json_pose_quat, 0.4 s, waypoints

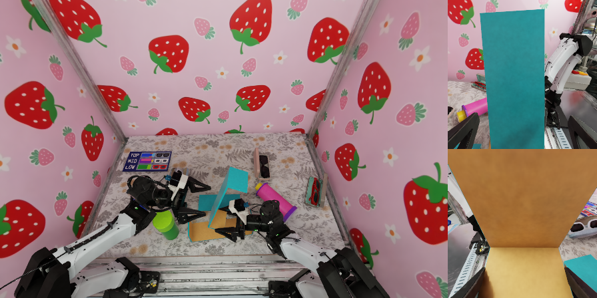R 187 -19 186, 5 99 -9, 98 -7 -19, 80. L 203 33 309, -2 -100 4, -99 3 16, 96. Camera -77 -64 900, 64 6 -76, 7 -100 -2
{"right": {"position": [0.187, -0.019, 0.186], "rotation": [0.509, -0.582, -0.456, -0.441], "gripper": 0.080}, "left": {"position": [0.203, 0.033, 0.309], "rotation": [0.555, 0.522, -0.455, 0.461], "gripper": 0.096}}

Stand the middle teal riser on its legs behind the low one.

{"right": {"position": [0.182, -0.015, 0.200], "rotation": [0.517, -0.553, -0.466, -0.458], "gripper": 0.038}, "left": {"position": [0.206, 0.032, 0.313], "rotation": [0.552, 0.521, -0.453, 0.468]}}
